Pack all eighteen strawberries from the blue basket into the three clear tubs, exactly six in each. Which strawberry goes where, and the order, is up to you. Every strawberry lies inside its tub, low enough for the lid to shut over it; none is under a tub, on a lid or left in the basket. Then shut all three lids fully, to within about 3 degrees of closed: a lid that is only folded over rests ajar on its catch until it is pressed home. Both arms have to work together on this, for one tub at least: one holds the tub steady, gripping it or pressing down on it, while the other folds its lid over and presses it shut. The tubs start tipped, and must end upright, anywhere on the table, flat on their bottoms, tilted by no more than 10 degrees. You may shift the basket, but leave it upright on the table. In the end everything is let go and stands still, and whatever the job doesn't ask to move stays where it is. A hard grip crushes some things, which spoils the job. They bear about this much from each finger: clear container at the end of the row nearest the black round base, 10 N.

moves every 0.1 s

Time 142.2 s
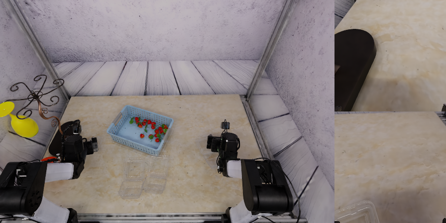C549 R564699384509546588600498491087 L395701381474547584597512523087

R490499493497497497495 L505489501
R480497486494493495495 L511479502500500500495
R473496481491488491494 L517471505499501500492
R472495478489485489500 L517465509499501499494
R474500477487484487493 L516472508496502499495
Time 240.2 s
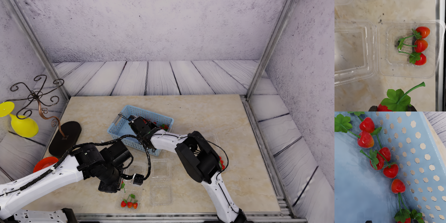C549 R474702401497562578565442549031 L451687320513599509487511401024

R488496506505501504500
R490496505504501504500
R494496503503501503500
R497496503502501502500
R500497503
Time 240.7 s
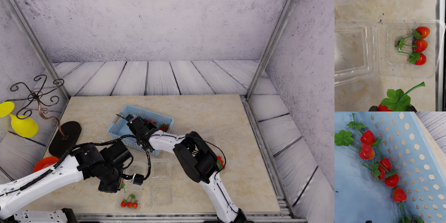C549 R472701402495559581567442547031 L451687320513599509487511401024

R500500501
R501502500
R501503499
R501502499
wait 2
R509499503494497497500 L501514500
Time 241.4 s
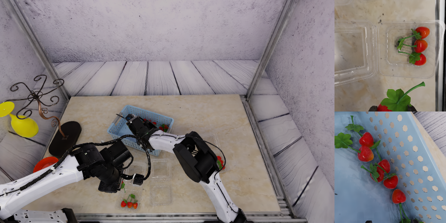C549 R471701403495559581567442546031 L451687320513599509487510401023

R518497506488494495500 L502527500
R524496508482491493500 L503537500
R530495509478489493500 L507538503
R527502507476487494500 L510537506502500497490
R521512502474485495500 L511538508502499497490
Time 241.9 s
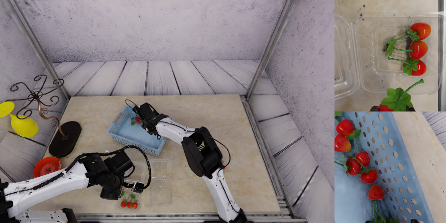C549 R480697410493571570562449559031 L449702318510599506485508401022

R511528497473484496500 L511537508502499497490
R505542493472483496500 L511535508503499496490
R502548491477486496500 L511530508503498496490
R502545491483489497500 L510525508503498496490
R501535493489492498500 L510515509503498496490
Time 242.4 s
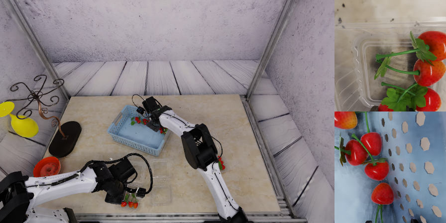C549 R483709413489585551553462576031 L451714318512599507485508401022

R500526498493494500500 L508509507502498497490
R500513500496496501500 L504506506
R500505500497497501500 L502506504
R500500500498497501500 L500506503500498501514
R499500499498497501500 L500506502500499501511
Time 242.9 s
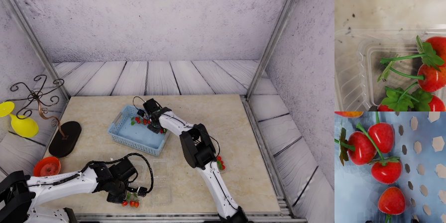C549 R483714413489587548551463578031 L452715319514599508486510402028

R500502497498497501500 L500506502500499501507
R501503497497497501500 L499502502
R501503497498498501500 L501498503
R502503497 L501498502
R501503497 L500498502
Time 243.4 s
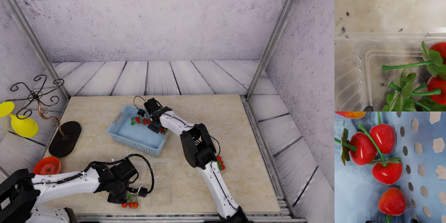C549 R483714413487587547550465579031 L452717319513599507486509401032

R500502497 L500498502
R500500498499500500469 L500491502
R500500499500500500468 L500484501
R501500499500500499488 L501472501
L502463502
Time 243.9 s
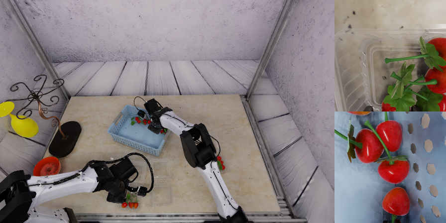C549 R483715413486588546550466580002 L452713319513599508486510401032

R500493498 L501455501
R500488496 L498453498
R500485495 L495458496
R502475491 L493452495498500503500
R503464488 L492447494497500504500
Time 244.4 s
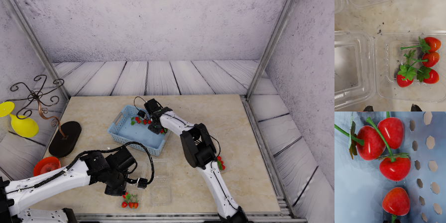C549 R483714411487589545550467580001 L455695321515598510487512402032

R505452483 L492458494498500503500
R504444483 L491475493498501503500
R503445484 L488493491497501504500
R503457488 L491497493497501504500
R504467489 L496496496
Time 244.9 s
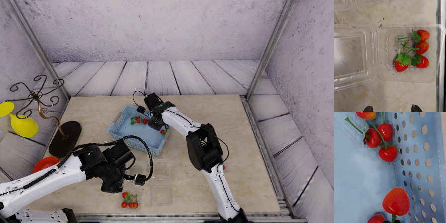C549 R485700407486588545549467581001 L453688320513599509487510401032

R504473490 L497496498
R504472490 L499495499
R503470492 L500495500
R502469493503501501499 L500496500
R501470494503501501499
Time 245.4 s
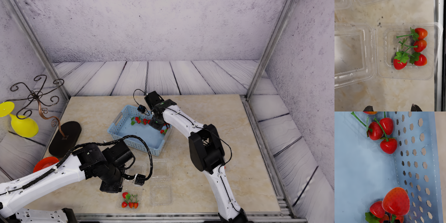C549 R486697405487589544549467581001 L453687320512599508487510401032

R501473494503501501499
R501473495503501501499
R500472495503501502499
R499473496503501502499
R499475498504501502499
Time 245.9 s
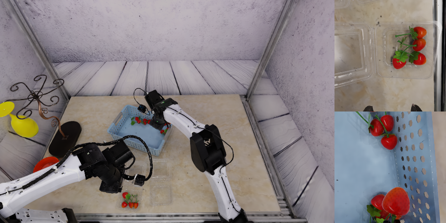C549 R487695403488590543549468581001 L452687319512599508486509401032

R498477499504501502499
R498477499504501502499
R498477499504501502499
R498477499504501502499
R498479500504501502499
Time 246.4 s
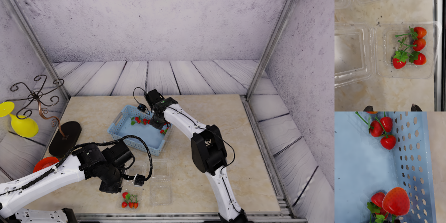C549 R487691402487589544549467581001 L452687319512599508486510401032

R498486501503501501499
R499494502
hold
R500503501
R500503500
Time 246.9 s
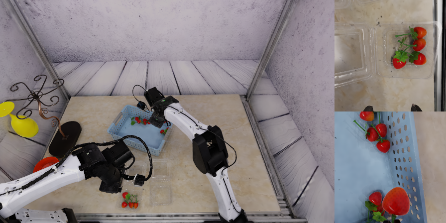C549 R487688403487588546550466580001 L452687319512599508486510401032

R500503501
R499504500
R499504500
R500504500
R499503500
R500503500
R500503500
R510503494498497498499 L500499513501499500500
R521503487496494497499 L500498526502498500500
R531503481494490495499 L501497537504497500500
R536495479494487495499 L502499540506498501500
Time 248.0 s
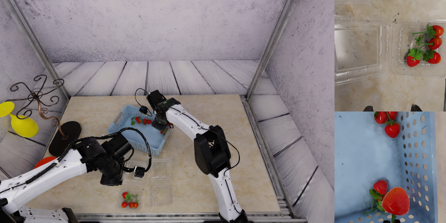C549 R492692399489591541544467583001 L452686327513599511490512401032

R537487481494486496499 L501501540507499502500
R536488478493485496499 L501501541507498503500
R535493474491484495499 L501501543507498503500
R535499471490483495499 L501501544508499503500
R536500470489483496499 L500502543508499504500
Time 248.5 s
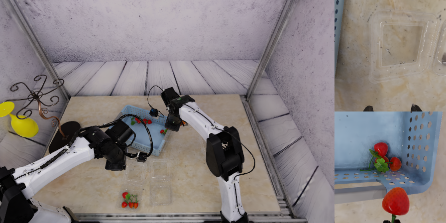C549 R506688393489594533530472591001 L452685343510598519494520402032

R536499470489484497499 L500502543508499504500
R536497470490484498499 L500502544507499504500
R534497469490485499499 L499502544507500504500
R534498468490485500499 L499503544507500505500
R533498468489485501499 L499504543507500505500
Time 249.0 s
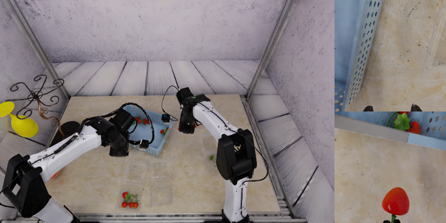C549 R520687386489597522516480597001 L452685359507596528495528404032

R533499467489486502499 L500505543507500506500
R533499467489486503499 L499505544507500506500
R532499465490487504499 L499505544507501506500
R531499465490488505499 L498506544507501506500
R530499465490488506499 L498508544506501506500
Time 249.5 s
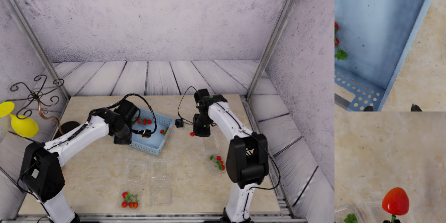C549 R534687378486598512505489599001 L452686375501593536494536407032

R529498465490489507499 L498510543506500506500
R529499465490490508499 L498513543506500506500
R529499463491491508499 L498514542506501506500
R528498463491491509499 L498516542506501507500
R526498463492492510499 L498517543506501507500
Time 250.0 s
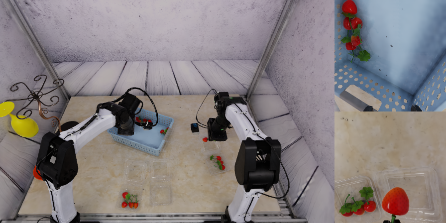C549 R548687371480598504500496600001 L452689390496591542491542409032

R523497465493493511499 L498519540506501507500
R518498467494494511499 L498519535505501506500
R513497470494495511499 L498517528504501505500
R504498475495495509499 L499512520503500504500
R502498477495496508499 L499512517502500503500
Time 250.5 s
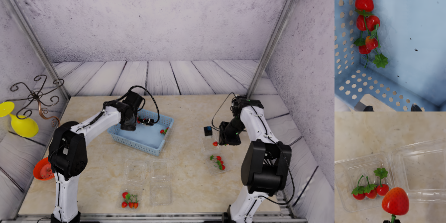C549 R558686365474596501497498600001 L452694401492588546488545412032

R501498477496497507499 L499512515
R502497477496498507499 L499514515
R502497478496499507499 L498516514
R501497479496499507499 L498516513
R500498479495499507499 L499515512
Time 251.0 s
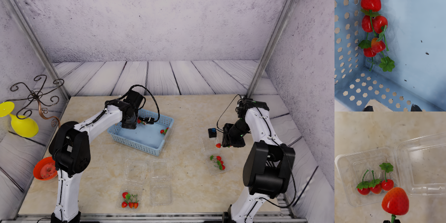C549 R561686363471596501497498600001 L452696405492588547487546412032

R500498479495500507499 L499514512
R499498480495500506499 L500513510
R496498482496499506499 L500512508
R493498483496499506499 L499511505
R492498484496499506499 L499510504
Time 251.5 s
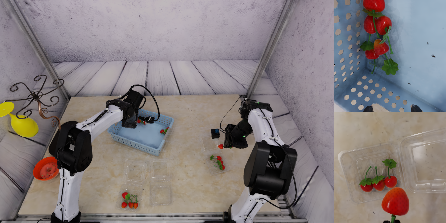C549 R563686362470596501497498600001 L452697406492588547487546412032

R493498484496499505499 L499510504
R493498484496499505499 L499510504
R494498486496500505499 L499509503
R496498491497500503499 L499506502
R497500496 L500501502
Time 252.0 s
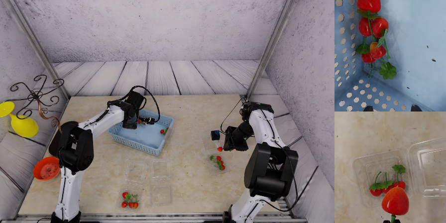C549 R562685358466594497497502600001 L451699407491588547487545412032

R498501498
R499501500
hold
L500502499
L500501499
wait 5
R494511502 L492501510500503502500
R487522503501499500499 L484502521499506504500
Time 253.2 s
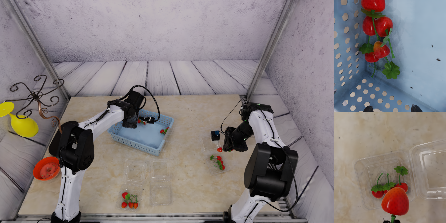C549 R561687357466594496497503600001 L451699409491587548486546412032

R481533503 L478504530499508506500
R479535507 L476506532498510507500
R484536511504501500499 L485517525496514508500
R487537513504503500499 L495526519496517508500
R492538512504503500499 L502533513496515506500
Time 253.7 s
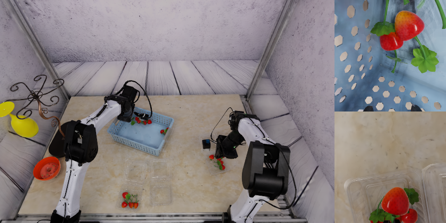C549 R554700356466594494495504600001 L442704422487587548472543414032

R495540512503502500499 L506534513497511504500
R497537511503501500499 L506527515499507501500
R498533510 L506519516501504499500
R498522509 L504509511501503498500
R498514508 L503502507502502497500
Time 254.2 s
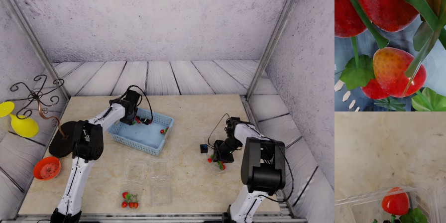C549 R554710357467594496497503600001 L443714426487587547464540416032

R498511506 L503501503
R498511505 L503501501
R498510504500500501531 L503502499
R498510503500500501531 L502503498
R498508501499500501521 L502503498
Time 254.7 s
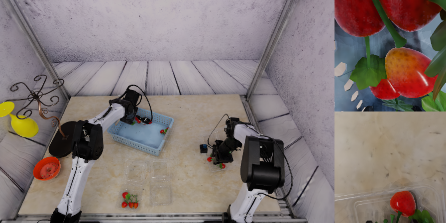C549 R554712358466594497497502600031 L444714427489587548464542417032

R498503500 L500503497
R498499501 L500501498
L499502497
L499502496498500500468
L499502496498500500468
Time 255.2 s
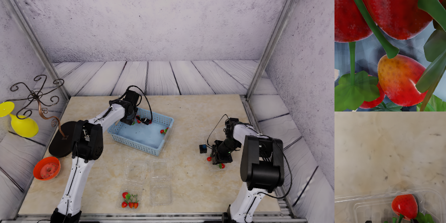C549 R553713358466594498497501600032 L444716427490587547464541416006

L500498499499500500488
L500496501
L500496501
L500495502
L500495502
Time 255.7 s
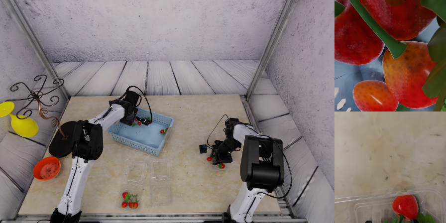C549 R553713358466594497497502600032 L444716426490588546464540416000

L501495503
R500492500 L500489500
R500485500 L500483497
R501475500 L501475491
R501466500 L501465487
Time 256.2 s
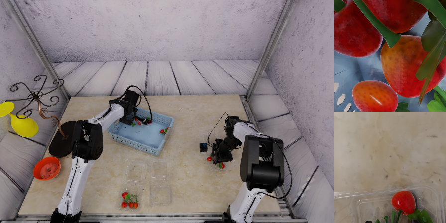C549 R553710359465594496497503600032 L444714425490589545464539415000

R507453498 L505447483
R513442496 L508437479
R522439493 L511435478
R528441489 L514435478
R521460485 L510453484
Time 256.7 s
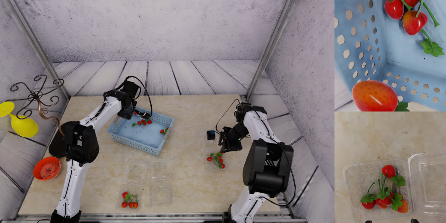C549 R560690362465594500499500600032 L447694420492588547463541417000

R511477484497498499500 L504472487
R503491484497497499500 L499488490
R502494489499497499500 L498493494
R503495494501498498500 L499492497
R504495496502498498500 L500491498502498500500
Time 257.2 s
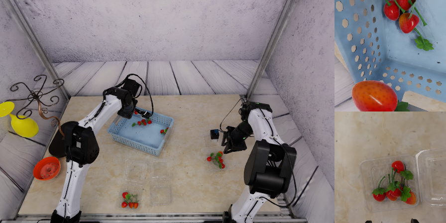C549 R561687359464593496498504600032 L447691417491589545463539416000

R504495497502498498500 L501491499502498500500
R504495497502499498500 L501491499
R503497498 L500492500
R502499499 L501494500
L502496501
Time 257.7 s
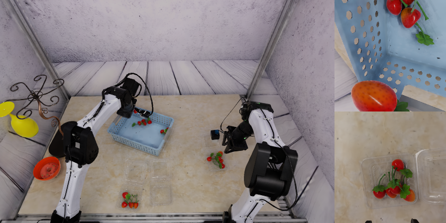C549 R561685358466594497496501600032 L447689417489588546465540415000

R501502499 L502499501
hold
hold
hold
hold
hold
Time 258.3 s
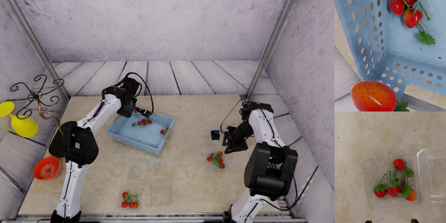C549 R561685358466594497496502600032 L447688417490588547465541416000

L500502500
L500503500
L500502500
L500503500
R490494507500502499500 L501502491
R480489512499503498500 L502503483499499499500
R474487517497510495500 L502502475498497497500
R471486518494516492500 L504496474499496496500
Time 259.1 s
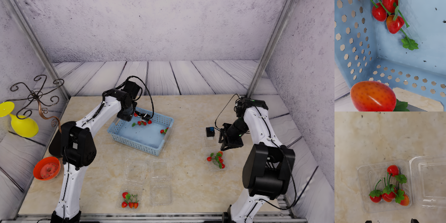C549 R556682361469595499499501600032 L447690411489589544465538414000

R474492516491522491500 L504493476500495494500
R476497515490526490500 L504495475499495494500
R477500515491528490500 L504498474497495494500
R478500516493529489500 L504501473497495494500
R478499517495530489500 L505502472496495494500
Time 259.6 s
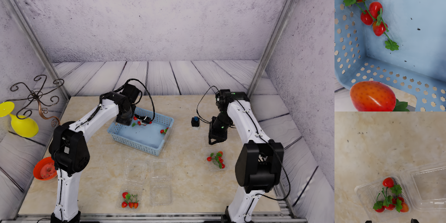C549 R545680366480598498526507596032 L448688402490590542472538412000

R478500518496530490500 L504502470495495494500
R478501518498530491500 L505501471496495493500
R478502519499530491500 L503502469495495494500
R478502519501530492500 L503503467494495494500
R478502520503530493500 L504503468495495494500
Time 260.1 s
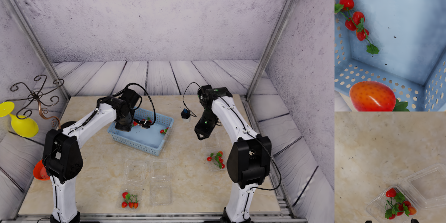C549 R536679371490600502556504583032 L449687392493592538479536409000

R478502520504531494500 L503504467494495495500
R477502523505531494500 L503504467494495495500
R477502525507530495500 L503504467493495495500
R476503525508530496500 L502505466493495496500
R477502524509530497500 L502505466492495496500
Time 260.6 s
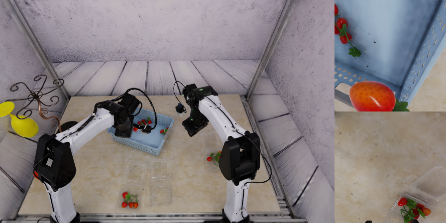C549 R527679375498600507580497560032 L451687382496594534486533407000

R477501525510530498500 L502505465492495496500
R476501525510530499500 L502505465492495496500
R476502525511529499500 L501506464492495497500
R476502525511529500496 L501506464492495497500
R476502525512529500500 L501506464492495497500
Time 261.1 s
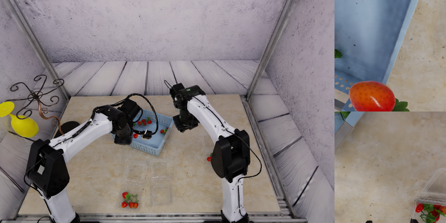C549 R519679380504599515595491531030 L452686371498596528492528404000

R477502525513529501500 L500506464492495497500
R477502525513529502500 L500506464492496498500
R477502525513529503500 L500506464492496498500
R476502526514528503500 L500506464491496498500
R476503525514528504500 L500507464491496498500
